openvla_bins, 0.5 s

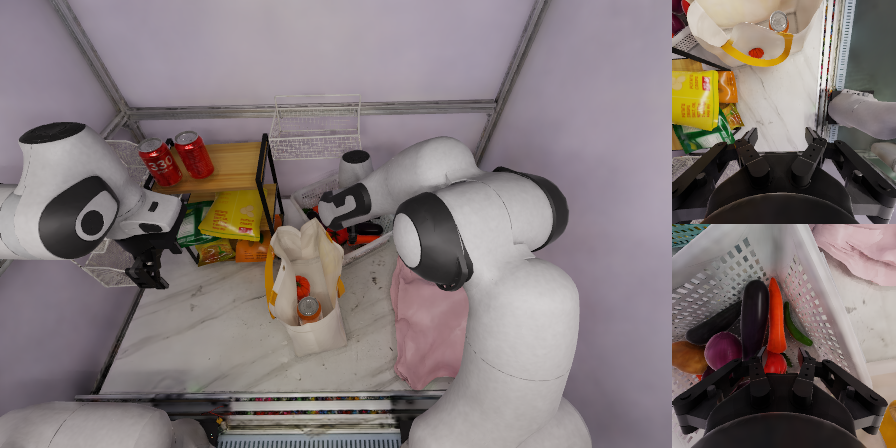R 52 32 1012, 1 62 79, 1 79 -62, 49. L -351 91 635, 2 63 77, 0 77 -63, 76. Camera 881, -2 -63 -77

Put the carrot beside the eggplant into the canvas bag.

128 136 140 127 129 127 147 128 128 128 128 128 128 230
